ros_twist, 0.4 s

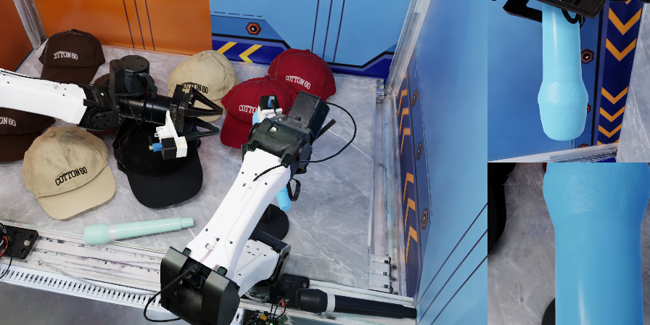R 172 -284 211, 58 28 -76, 38 -92 -5, 65. L 234 -164 241, 7 -98 -17, 1 17 -99, 55. Camera -423 -351 881, 65 12 -75, 19 -98 0

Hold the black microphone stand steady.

right_twist: {linear: {x: -0.013, y: -0.032, z: 0.002}, angular: {x: 0.01, y: 0.01, z: -0.04}}
right_gripper: {position: 0.065}
left_twist: {linear: {x: 0.001, y: 0.001, z: 0.002}, angular: {x: 0.00, y: 0.00, z: 0.01}}
left_gripper: {position: 0.056}
